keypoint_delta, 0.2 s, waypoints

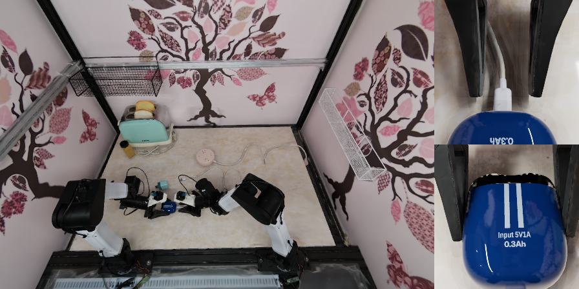R -174 848 336, -87 49 -1, -1 1 100, 27. L -239 850 336, 84 54 3, 3 0 -100, 56. Camera 869, -1 77 64, 100 1 0

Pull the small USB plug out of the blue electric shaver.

R496497499498498499499497508 L500500501498500539501500457
